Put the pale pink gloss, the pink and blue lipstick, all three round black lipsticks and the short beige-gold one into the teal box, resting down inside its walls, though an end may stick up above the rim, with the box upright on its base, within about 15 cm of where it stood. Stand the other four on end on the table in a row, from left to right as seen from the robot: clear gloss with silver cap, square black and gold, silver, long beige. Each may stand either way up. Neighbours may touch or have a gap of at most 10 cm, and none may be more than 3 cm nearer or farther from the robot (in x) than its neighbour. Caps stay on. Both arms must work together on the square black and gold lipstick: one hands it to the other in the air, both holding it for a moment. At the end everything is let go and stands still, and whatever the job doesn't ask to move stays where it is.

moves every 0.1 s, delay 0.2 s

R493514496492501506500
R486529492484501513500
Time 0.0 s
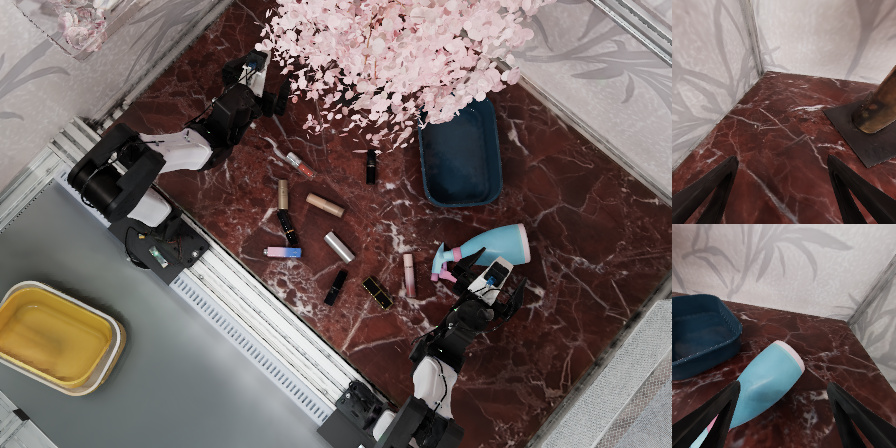C581 R585805279564526572577483438093 L468810384537539584590506458093

R469517509483496515500
R457496528487492515500
R446485543488489514500
R441489543486488515500
R439502538481488516500
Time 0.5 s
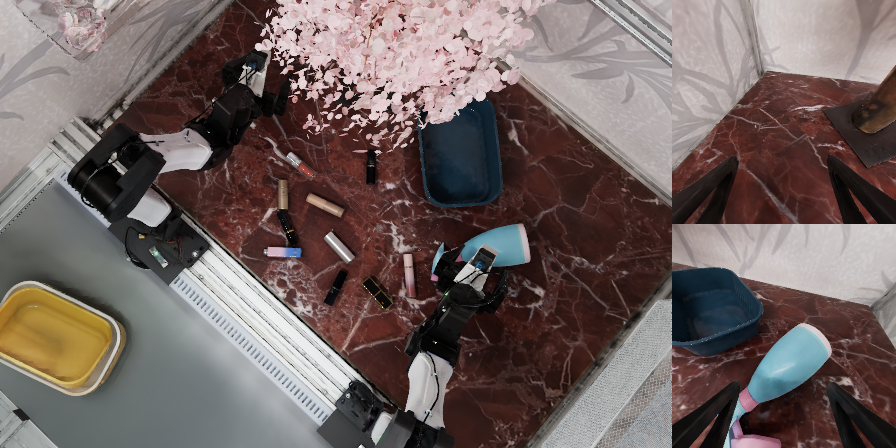C581 R574808284554544572584485447093 L468810384537539584590506458093

R439511535477487516500
R439514538477487514479
R438510542480486513479
R437523543480485512465
R436538542479484512475
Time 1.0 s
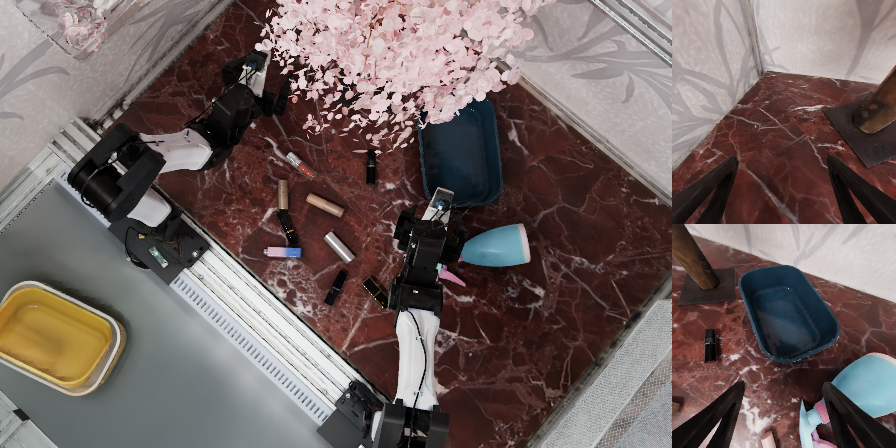C581 R552804304532561572594490466083 L468810384537539584590506458093

R441550539479485510484
R445554537480486508500
R461536527487491505500
R476518519493494504500
R489504508497498502500
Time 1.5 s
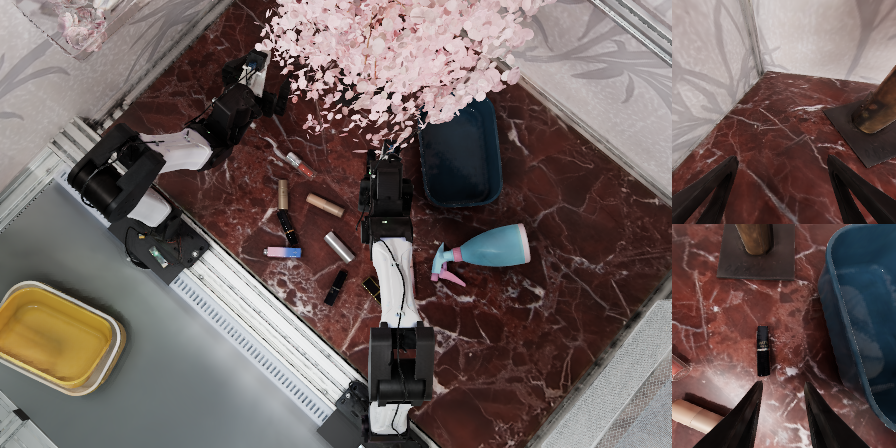C581 R527819325509581558599496490046 L468810384537539584590506458093

R495498505
R496499503
R496502501
R496501502
R496501502
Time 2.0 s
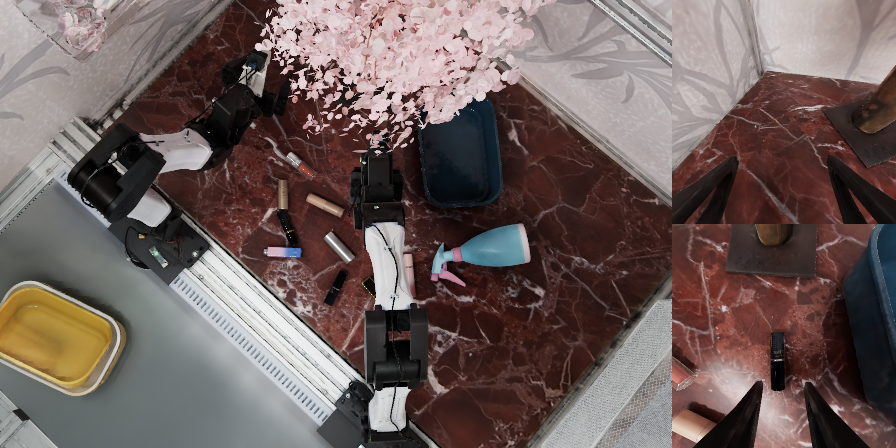C581 R524822328506583556600498493046 L468810384537539584590506458093

R496501502
R497502501
R498502500
hold
hold
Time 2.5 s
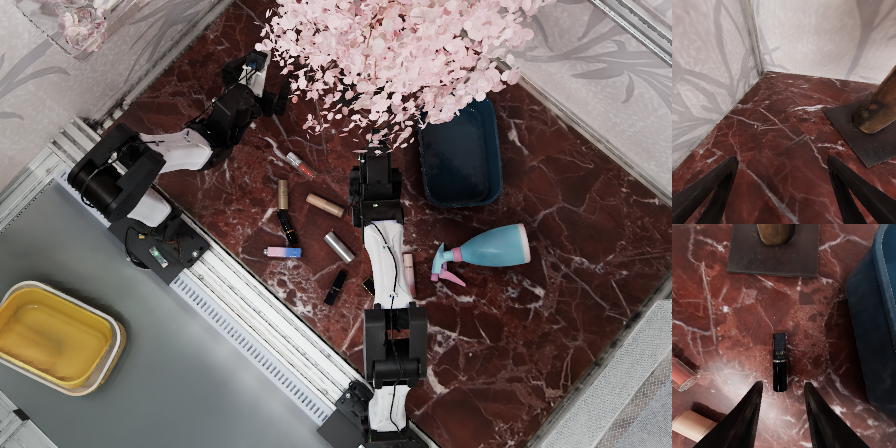C581 R523822329505583555600498493046 L468810384537539584590506458093

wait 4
R498501504502499501500
R497501508503498501500
R497509512503498501500
R497516515
R499521516
R500523516501499499500
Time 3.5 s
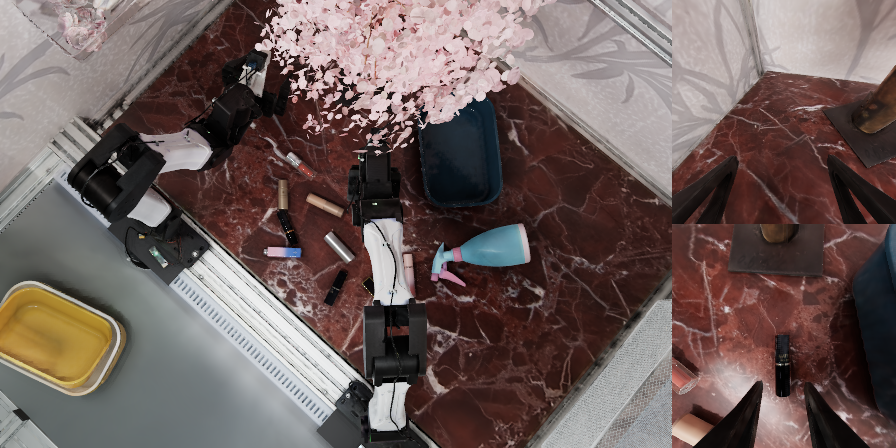C581 R522824330504583555600499494046 L468810384537539584590506458093

R500515513
R501507511
R501500508
R501501505
R501500504
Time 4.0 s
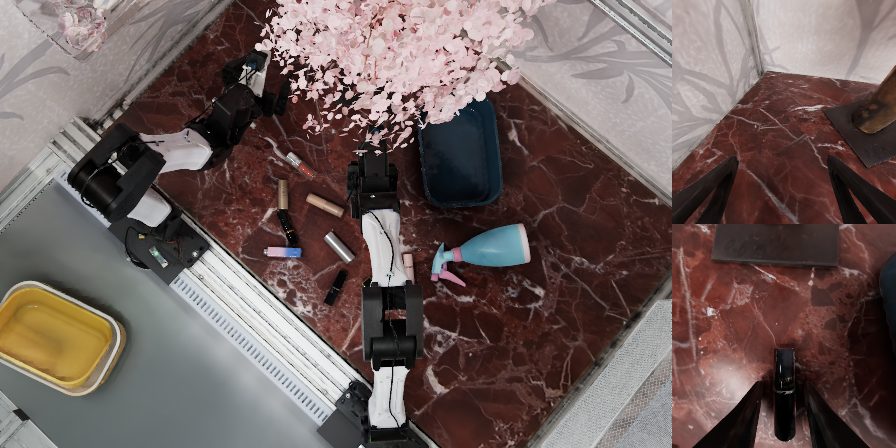C581 R522832334504584554600500494046 L468810384537539584590506458093

R501500503
R501500503
R501500503
R501500502501499499460
R501500501500499500460
R501500501500500500476
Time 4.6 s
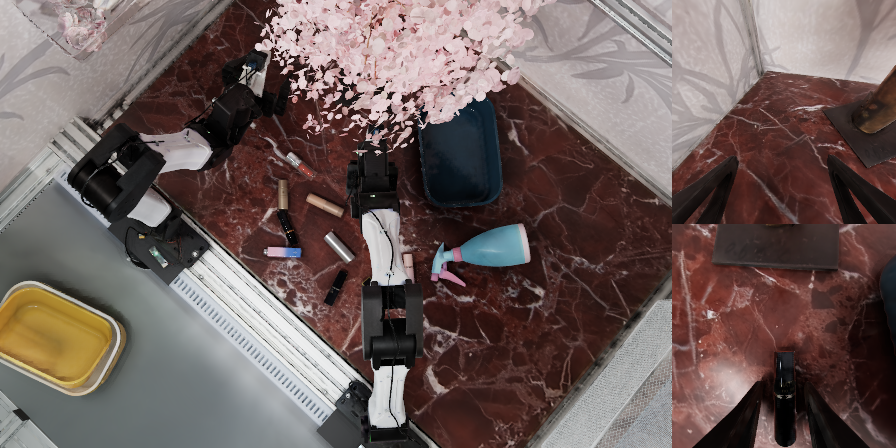C581 R522832334504583555600500494046 L468810384537539584590506458093

R501500500500500500482
R501500500500500500482
R501500500500500500482
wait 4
R501499494497500500490 L489513493494493504500
R501498488494500500490 L477525486488487508500
R501480490494497500490 L474525467483481510500
R500462493496494500490 L476517450483479510500
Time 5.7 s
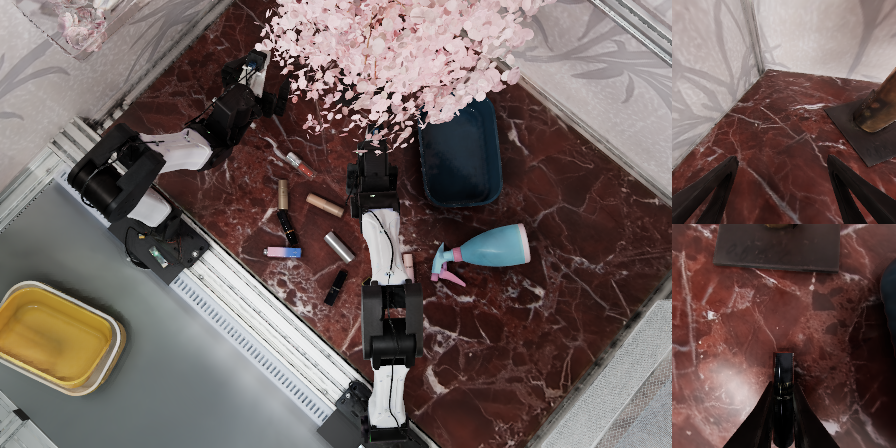C581 R522832334503583555600499495019 L467811383535542584591506459093

R518442507502491500490 L483504439484479507500
R537426518509490501490 L483498439485478506500
R562424530515491501490 L483496440484476505500
R577430536519492501490 L481496440484476505500
R580458537519492500490 L481497440484476506482
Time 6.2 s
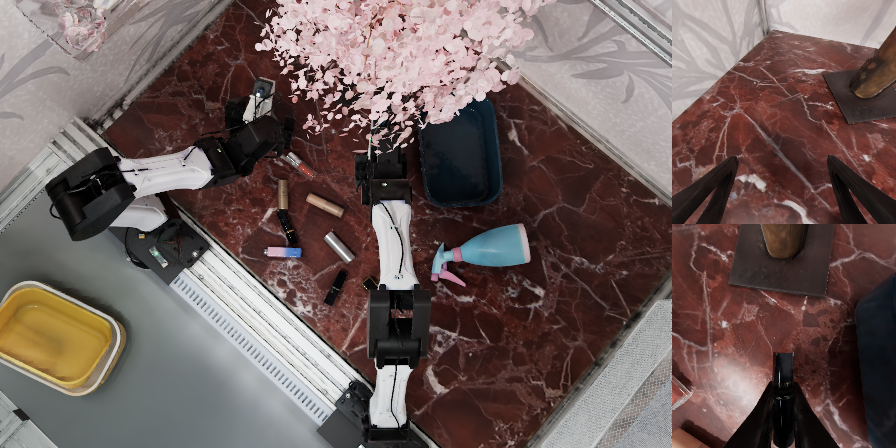C581 R528820339499583556600500502019 L468815362521560577595505471093

R576491536517492499490 L481498440484477506482
R559536526510494500490 L488503440483478504464
R545563517504496501490 L496505440483478500473
R520561506500497502490 L499518442484482501481
R502547500499496502490 L499529444485486502495
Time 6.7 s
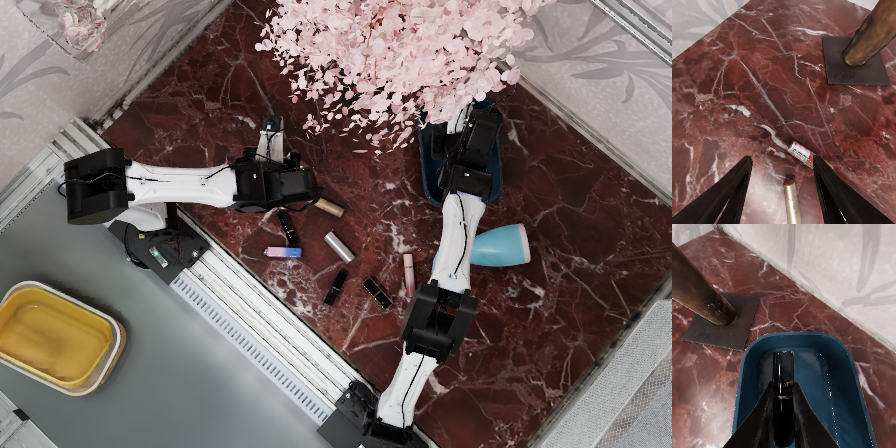C581 R563811352499569573600498503019 L472813337509576564599499487056

R493522500500496501490 L490529461490490506500
R492507501502497501490 L487521476495493507500
R494501502502498501515 L488508491499495506500
R494502500501498501515 L490501497500497505500
R493503499500498501514 L490498499501498505500
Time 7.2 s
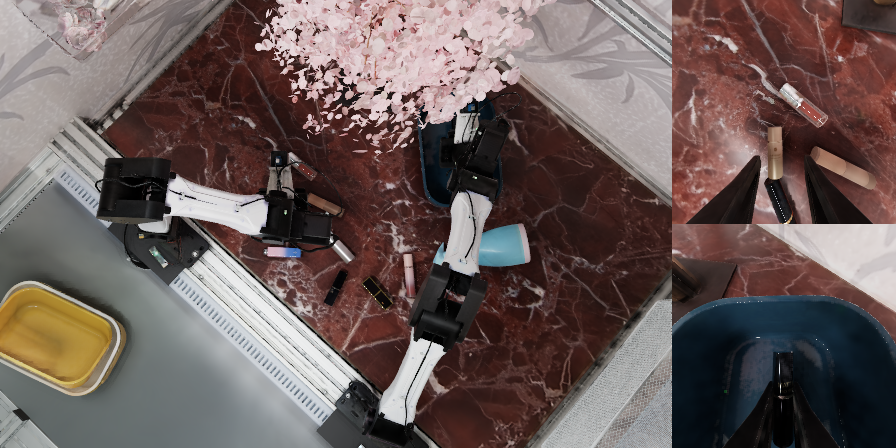C581 R568826352497570571600499504020 L475823319503585552600498498045

R493504498 L491497500501499505500
R493504498 L491497501502499505500
R494504497 L491497501502500505500
R495503498 L491498501502500505500
R496500499 L492498501501500504500
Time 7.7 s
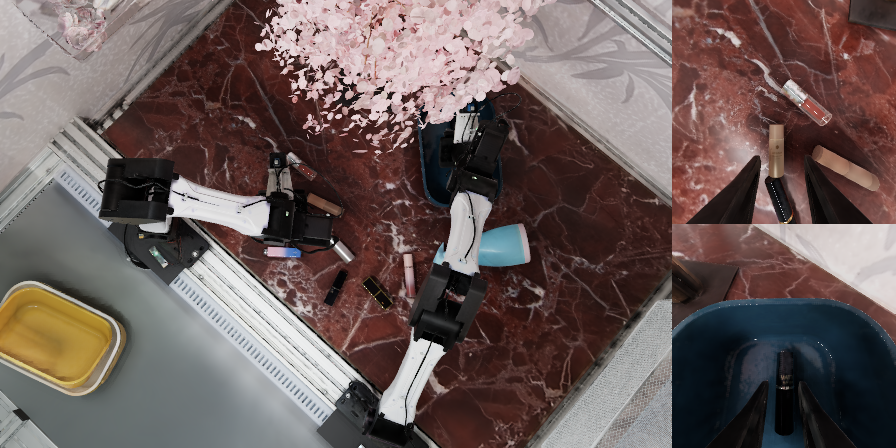C581 R567827353497570572600500505034 L474824318502586552600498500045

R498498500 L495499502501500503500
R500497501 L498499502
R500497500
R501497500
R501497500
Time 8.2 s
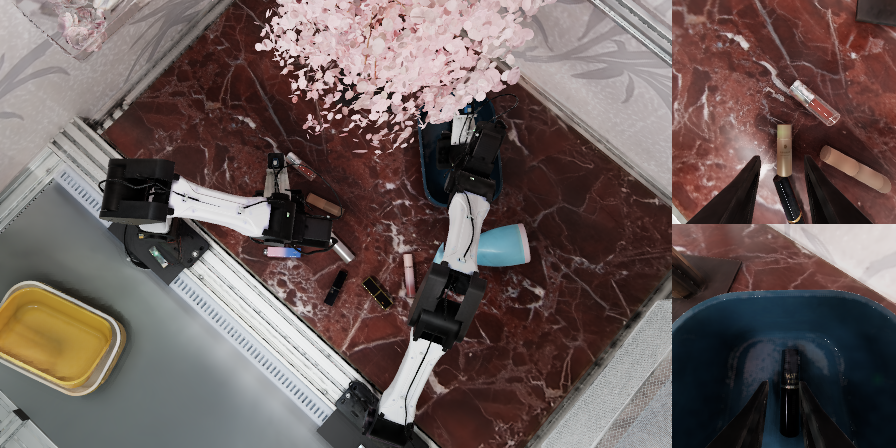C581 R566828352495570571600500506034 L472823318498585552600502500045

R500497500
R500497501
R501497500
R501497500
R501497500
R500497500
R500497500
R500497500
R501497500
R500497500
R500498500
R501498500
R500498500
R500498500
R500498500
R500498500
R500498500
R500498500
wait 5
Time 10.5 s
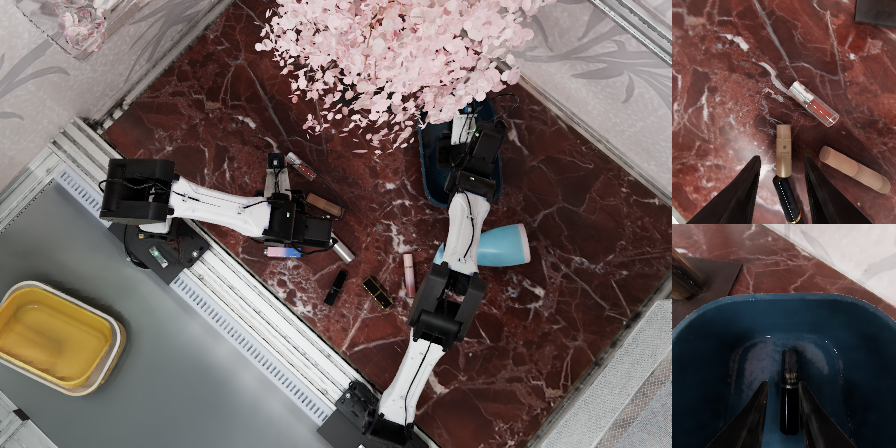C581 R566827352496570571600500506034 L472823318498585553600502500045

R499500496497500501500 L504502499500500498500
R497499491495500502500 L508504499500501496500
R497480490496500501500 L509512502500501496500
R498459491 L508519507500502497500
R494442477500500499500 L500525511501501500500
R490432463502500497500 L492527515501499503500
R483450442500500497500 L491520513501498503500
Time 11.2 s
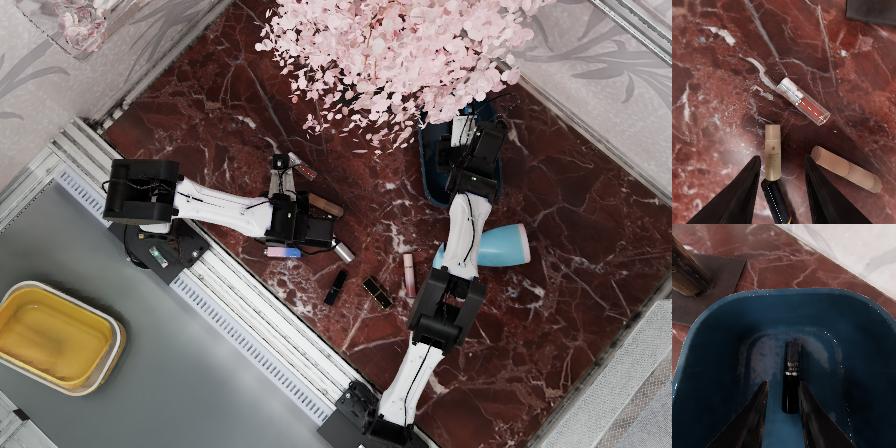C581 R565822349494573568600502506034 L476826318503585552600498498045

R480473431496501498500 L492514510
R479499425492501499500 L494507506
R479514424490501499500 L494505504
R479516424490501499500 L495503503
R479510425492501498500 L494503503
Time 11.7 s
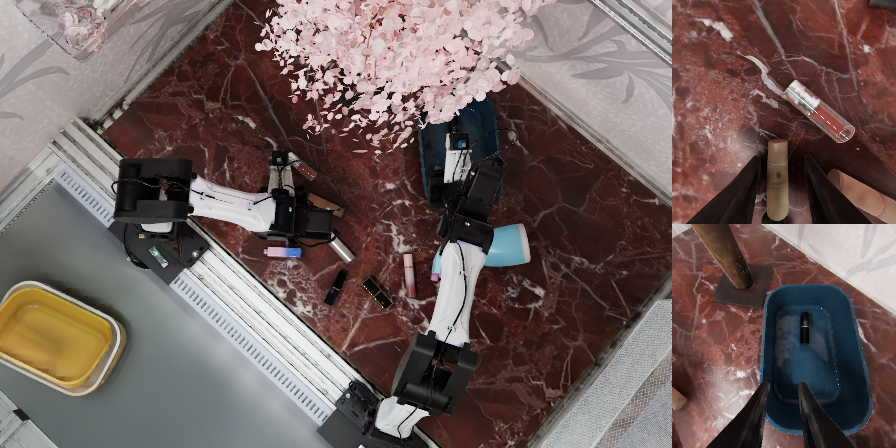C581 R556804323495574567600501506034 L474832322500585553600501499045

R481506432496501497500 L494503503
R483508436498501496500 L493503503
R482528435496500497500 L494502502500499502460
R482545433494500498500 L497500501500499501460
R484549442492500499500 L499500500499500500477
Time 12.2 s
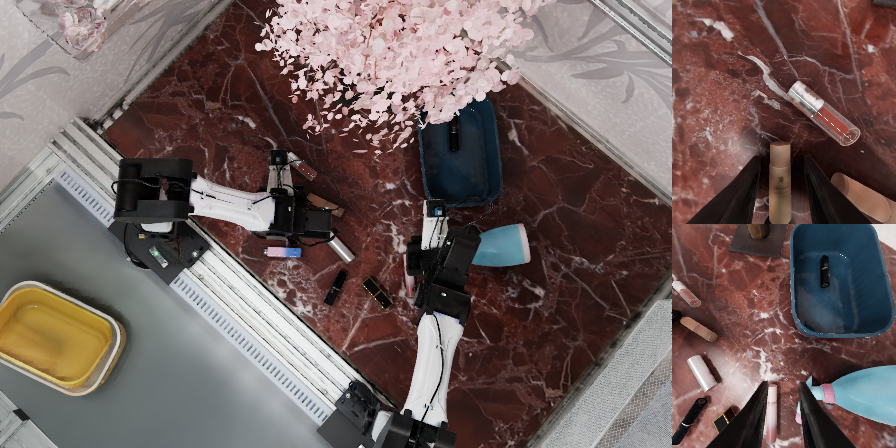C581 R546806291496578563600500506034 L473832322499585553600501499034

R487543454493500499500 L499500499499500500482
R495522480497500498500 L499500499499500500482
R501510495 L499500499499500500482
R504502503
R504502503
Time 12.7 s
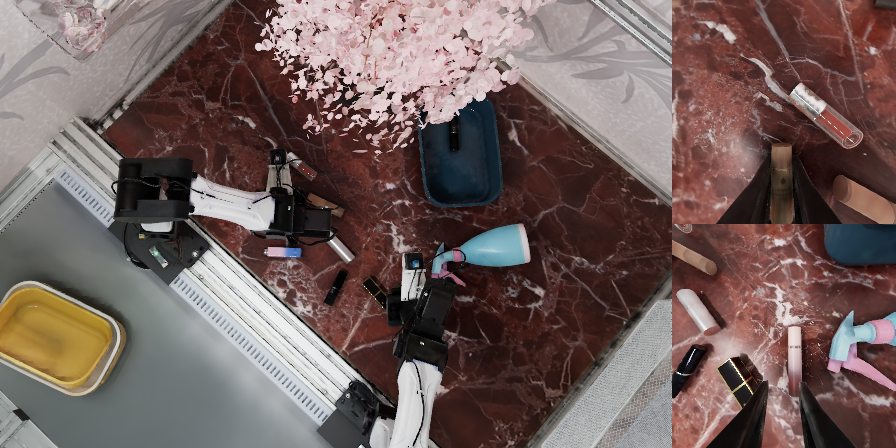C581 R538821270495583556600502507034 L473832323499584554600502500019

R504503502
R503504501
R503504501
R502504500
R501503500
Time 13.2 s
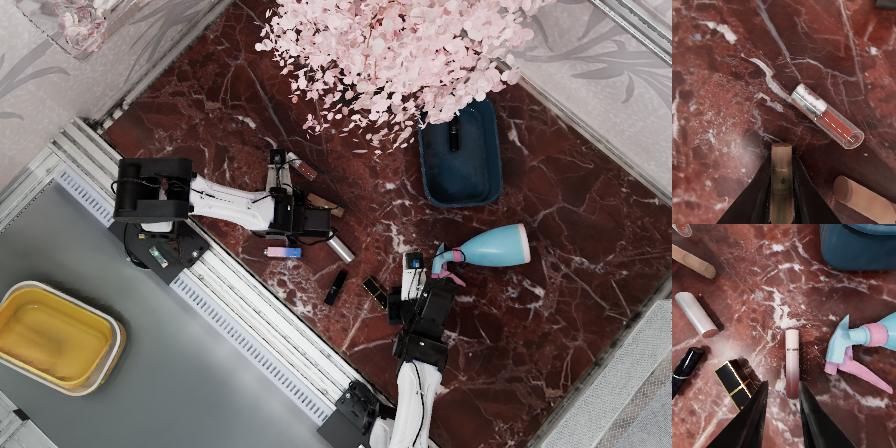C581 R539821270496582557600500506034 L472832323499584554600502500019

hold
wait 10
R500498501
hold
hold
hold
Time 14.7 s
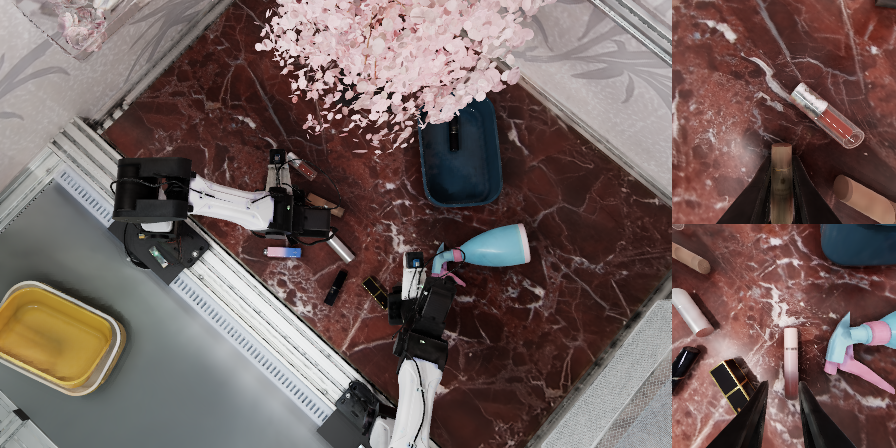C581 R539822270497583556600500506034 L472832323499585553600501500019

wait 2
L492495500500500504490
L484490500501500508490
L491472502501505509490
L503455504503510508490
L539440507504522503490
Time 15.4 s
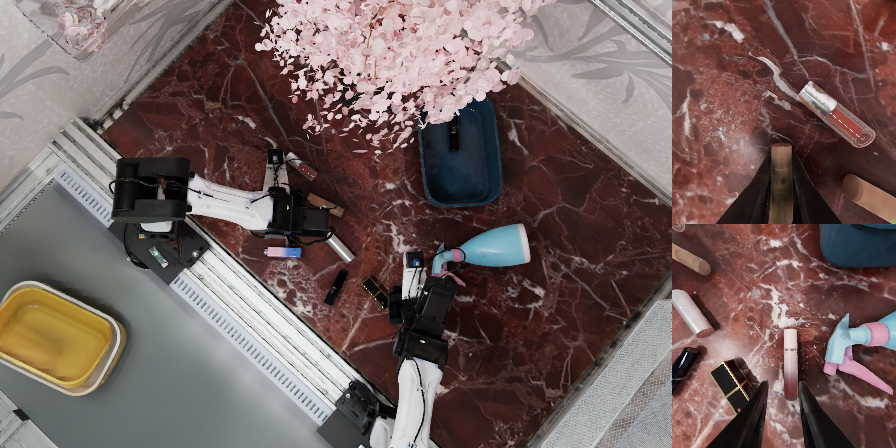C581 R539822271497583556600500506034 L470832322496585552600505500019

L564435509505532502490
L586445512508539501490
L597456515511543501490
L597478516514545504490
L598490516515545504490
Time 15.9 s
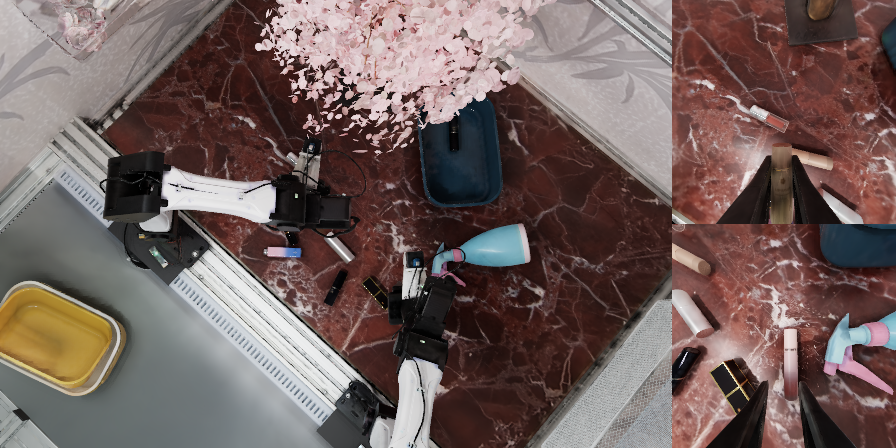C581 R539822271497583556600500506034 L491810323513585551595504469019

L599495514515546503490
L602494512514547500490
L602493510513547498490
L602492509512547496490
L604492508511548493490
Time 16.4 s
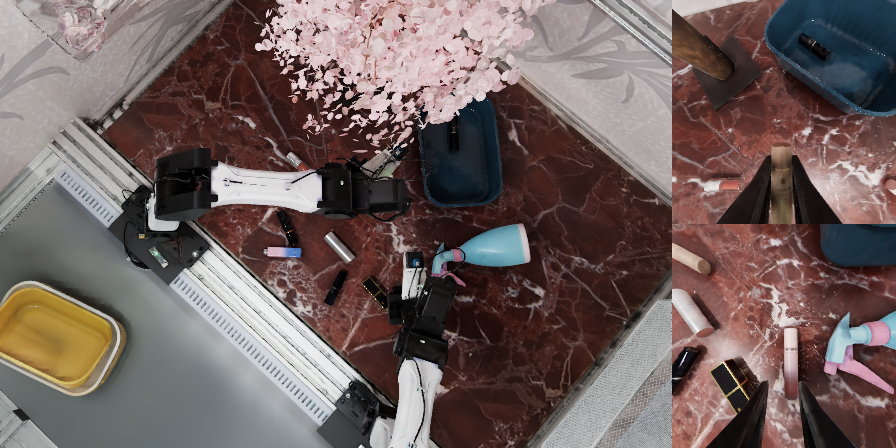C581 R539822270497583556600500506034 L526808328533582547564517425019

L606493507511548491490
L604504510511542488490
L601514513511536485490
L575533512508524487490
L552545511506515490490
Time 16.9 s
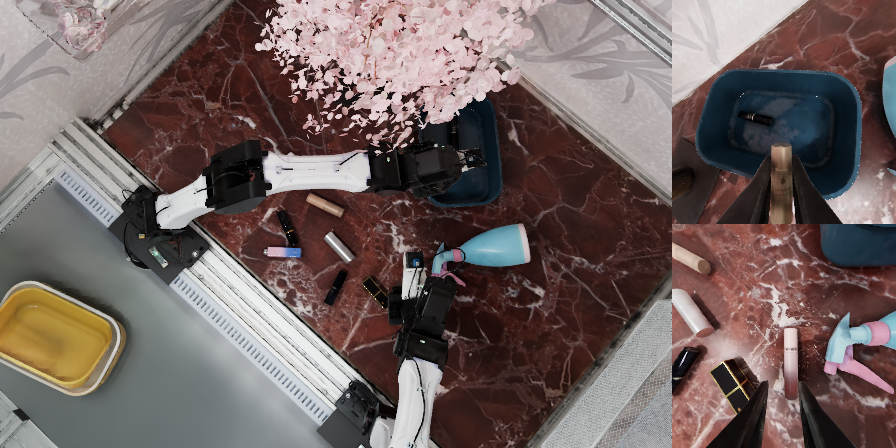C581 R539822270497583556600500506034 L563810332557577528517523404019

L528539506503508494490
L520526503502504494490
L518504503502502492515
L518494504502501491515
L516495504502500491513
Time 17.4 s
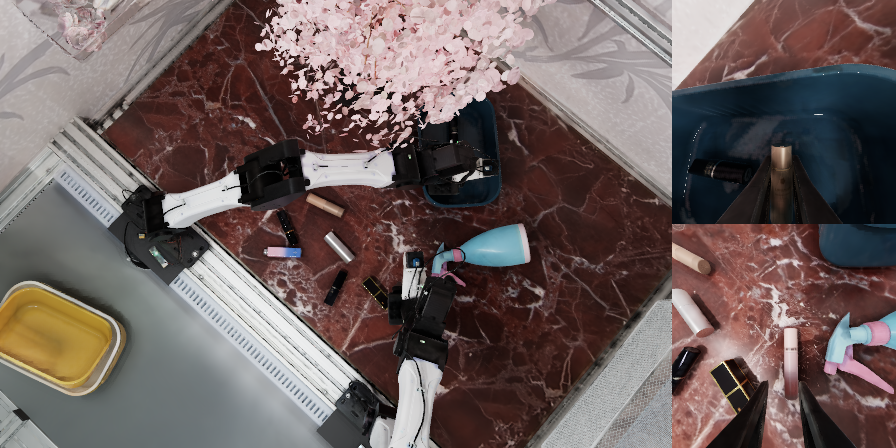C581 R539822270497583556600500506034 L574828334561577520501525403020

L515496504502500492500
L514497504502499492500
L513498504502499493500
L511499504501499494500
L508502503501499496500
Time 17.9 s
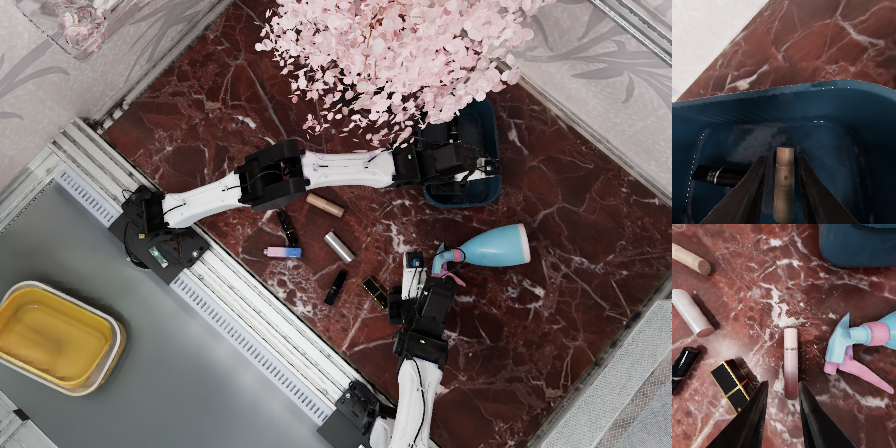C581 R539822270497583556600500506034 L576827334564574520501526403033

L505502503
L503500502
L502497502
L501496501
L500497501
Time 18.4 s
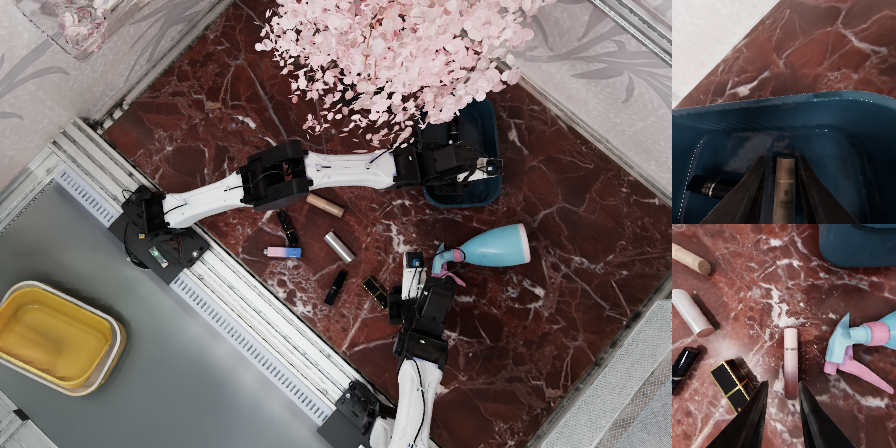C581 R539822270497583556600500506034 L579828334567572521502526404033

L500498501
L500498500
L500498501
L500498501
L500498500
L500498501
L500498501
L500498500
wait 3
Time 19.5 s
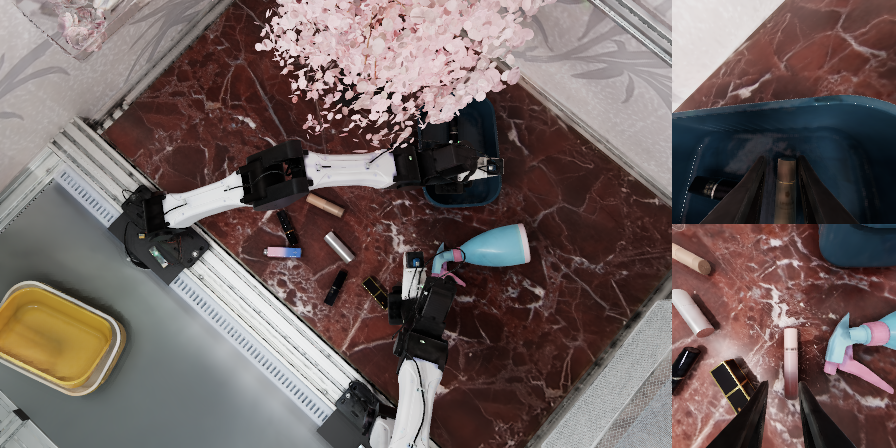C581 R539822270497583556600500506034 L579827334567571521502526404033

R501500503 L495499499500500503500
R503500505502499499500 L490499499499500506500
R504505509 L489479501499496504500
R505510511502500499500 L490458503499492501500
R504515512 L475437499497485498500
R503517512 L460419492496480496500
R502518511 L441421482495476495500
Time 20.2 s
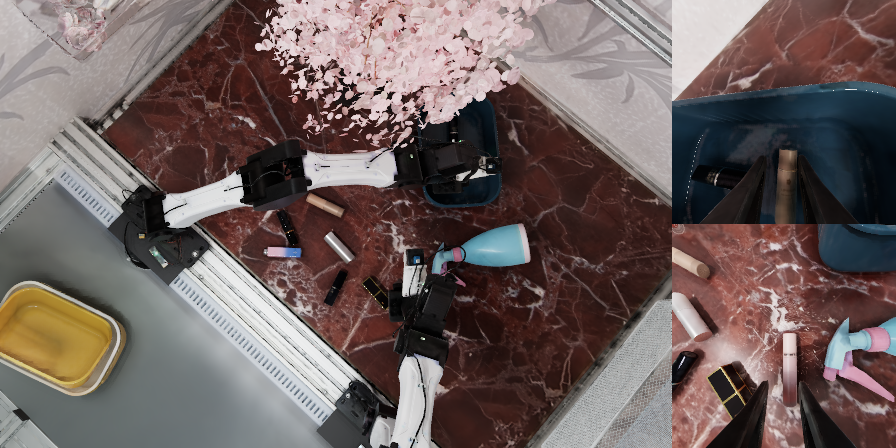C581 R540822272497582557600499507034 L576828335562575522503525403033

R500520509500500500500 L431435474495474495500
R499521505498501500500 L422468468493474498500
R498522500497501500500 L417495468492473502500
R499517498497501500500 L413508471492471504500
R501513496497502500500 L412507473492468504500
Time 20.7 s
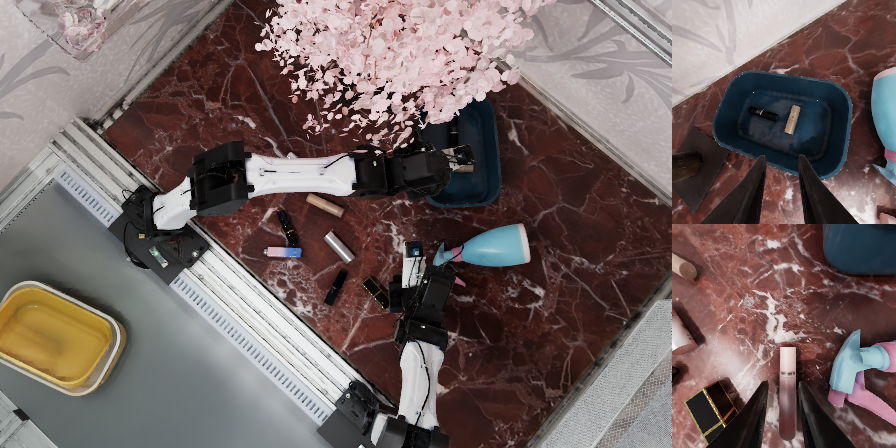C581 R540828277496582557600499508034 L552803329557575535532519407033

R501512494497502500500 L419499465493467502500
R501511494497502500500 L426495457494467501500
R501511494497502500500 L439495445494468499508
R501511494497502500500 L446499438494469498508
R501510494 L454511433493469497508
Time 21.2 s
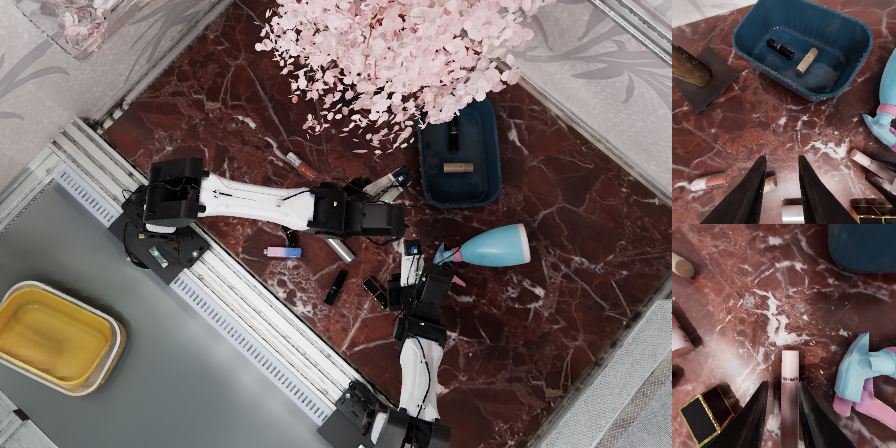C581 R540829277495582557600500508034 L524805313540581542561511421035

R501507495 L462517432492468494500
R501503497499501499466 L463539435494471497500
R501501499500500499467 L459555438496474501500
R500501499500500500484 L463550454501482504500
R500500499500500500484 L470537466503489504500
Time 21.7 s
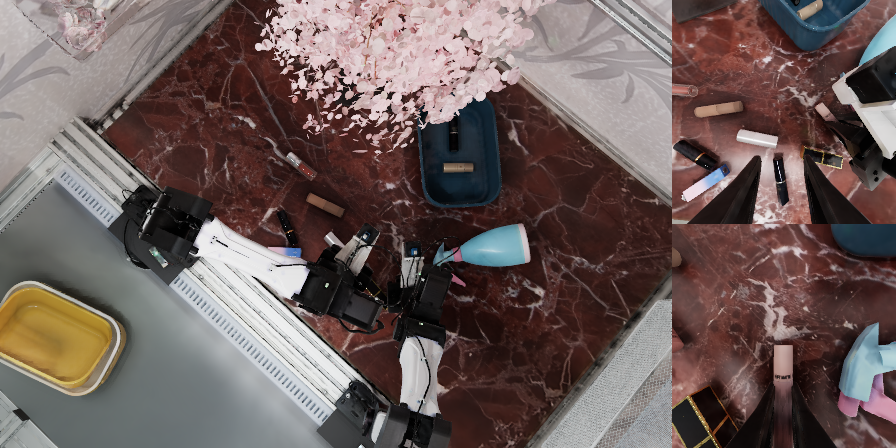C581 R540832276496583555600500507017 L511811281533585542581498442044

R500501499500500500484 L480517485503493503500
L486505497502495502500
L488501504503497503500
L488501506503499504500
L488501506504500505500
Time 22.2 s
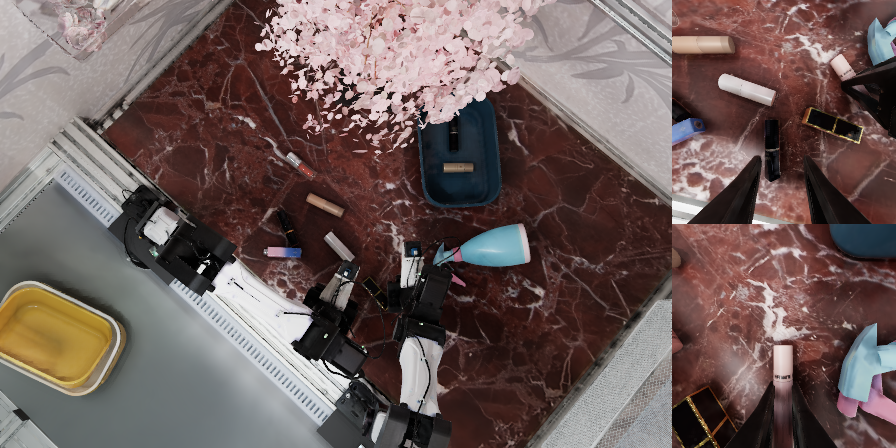C581 R540831276497583556600500507017 L504823268528585544587497451044

L488501506504500505500
L489502505504500505500
L492502504503500503500
L495502503
L497502502
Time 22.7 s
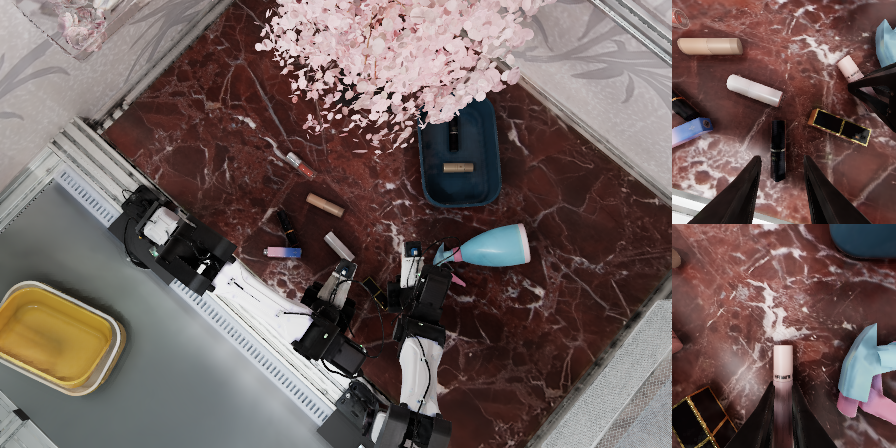C581 R540832276497583556600500507017 L502823269525585546588500452044

L498502501
L498502501
L498502501
L499502500
L500501500
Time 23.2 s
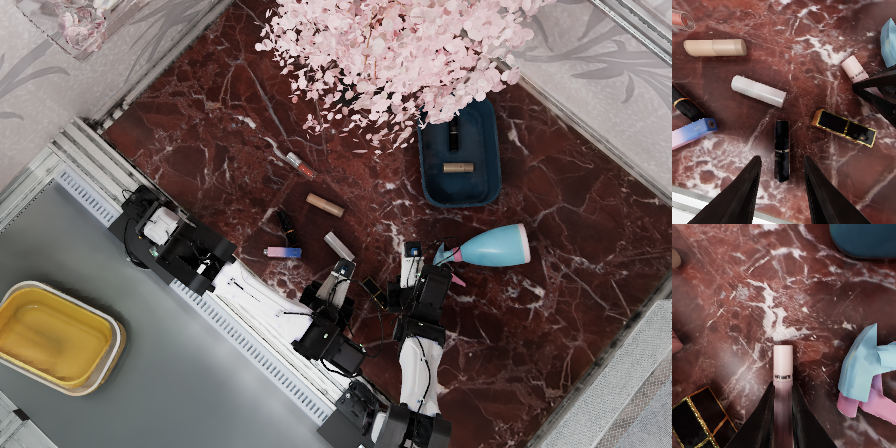C581 R540832276497583556600499507018 L502823269524585547588502452044

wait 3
R497501490495500502490
R494501481490500503490
R499482486491500500490
R504463495494500498490
R517443528501500491490
R529429560509499486490
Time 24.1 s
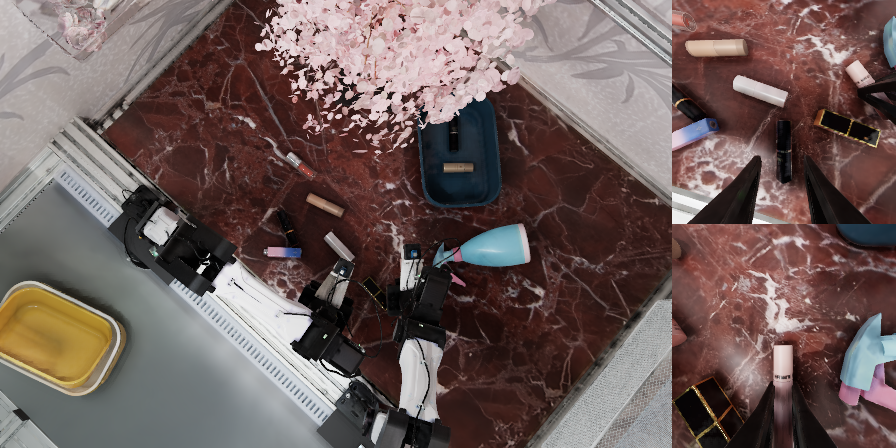C581 R539830273496586551600501506018 L501823270524585548588502452044

R536440579510499482490
R538459583508498482490
R537483578503498482490
R537491577502498481490
R538488582505498480490
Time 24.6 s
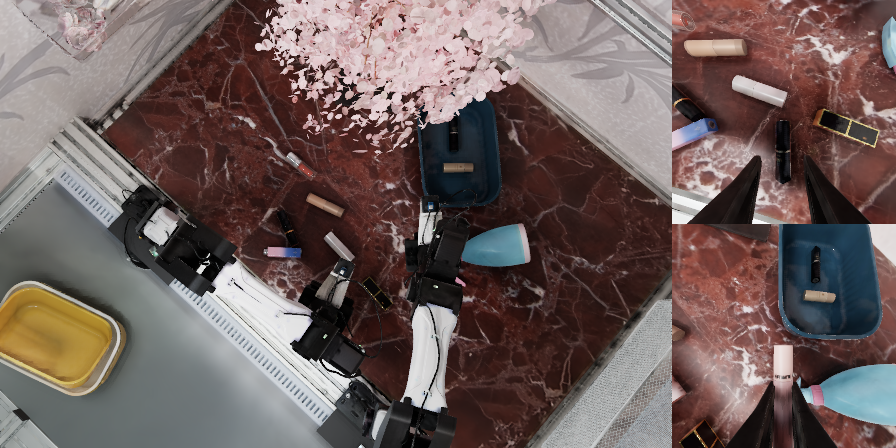C581 R551811298510580559599484505018 L501823270524585547588502452044

R539483587508498479490
R540491590510498479490
R541501590510498479490
R535520580507498483490
R529532571505498486490
